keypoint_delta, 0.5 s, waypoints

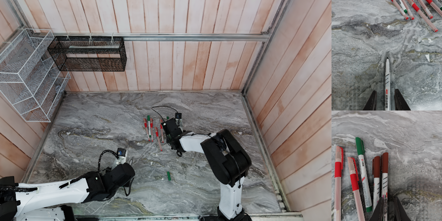R 65 844 541, 10 73 67, 99 -3 -11, 16. L -179 817 341, 10 72 69, 99 2 -16, 26. Camera 878, 0 77 64, 100 0 0

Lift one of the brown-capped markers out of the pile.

R500527501501496504492498506 L500500500504500499496500501
